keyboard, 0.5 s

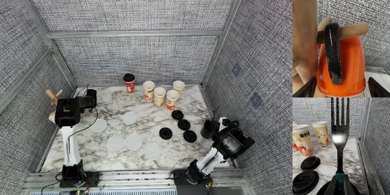R 397 744 449, -15 8 99, 99 4 15, 12. L -561 799 619, -96 29 5, -4 -27 96, 85. Camera 874, -1 75 66, 100 2 0

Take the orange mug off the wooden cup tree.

R> f6 s1 x6 L> a8 f2 w1 q1
